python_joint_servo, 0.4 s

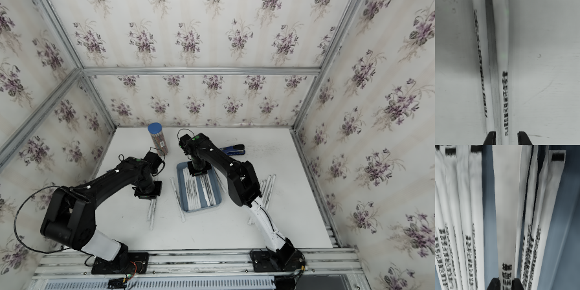R joints 40 142 132 -82 1 26, 354 10 64, 1 -2 -100, 26 -97 2, 7. L joints -20 90 59 -60 1 -20, 242 217 63, -1 0 -100, 2 -100 0, 15. Camera -128 -52 861, 64 -2 -76, -2 -100 1
right.servo_j([0.706, 2.476, 2.305, -1.429, 0.021, 0.462])
right.gripper.move(0.007)
left.servo_j([-0.342, 1.576, 1.032, -1.041, 0.019, -0.349])
left.gripper.move(0.015)

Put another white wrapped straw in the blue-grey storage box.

right.servo_j([0.707, 2.491, 2.348, -1.475, 0.001, 0.504])
left.servo_j([-0.342, 1.576, 1.032, -1.041, 0.016, -0.349])
left.gripper.move(0.016)
